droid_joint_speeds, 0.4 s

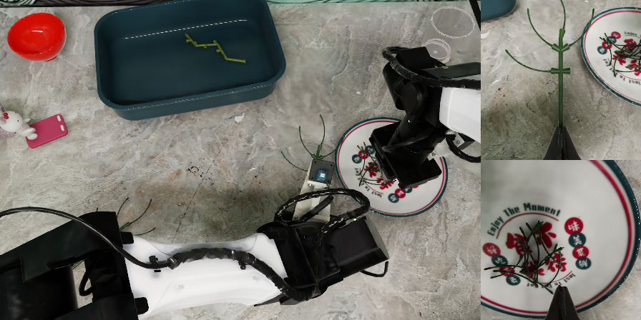R joints 9 106 70 -55 -1 80, 314 -245 50, -1 0 -100, -94 -34 1, 2. L joints -71 120 76 -17 -40 -48, 250 -104 51, 71 -14 -69, -21 -98 -1, 4. Camera 6 -7 716, 45 2 -89, 1 -100 -1

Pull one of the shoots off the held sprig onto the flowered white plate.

[-0.02, 0.02, -0.03, 0.06, 0.00, -0.04, 0.83, 0.00, 0.00, 0.00, 0.00, 0.00, 0.00, 1.00]
